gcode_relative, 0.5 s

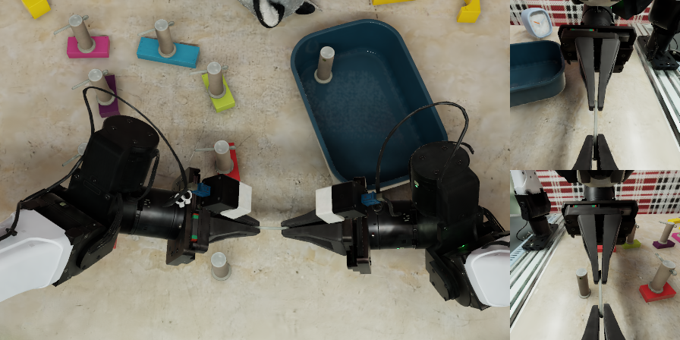R 212 -43 102, 2 98 -21, 100 -2 0, 3. L 213 12 104, -3 -91 -42, -100 3 0, 3. Camera -2 0 853, 36 0 -93, 0 -100 0

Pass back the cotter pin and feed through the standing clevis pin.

T1 G91 G1 X0.2 Y-0.1 Z0.3 A-0.1 B0.0 C-0.1 S0.0
T2 G91 G1 X0.8 Y-0.1 Z0.2 A0.0 B-0.1 C0.2 S43.8
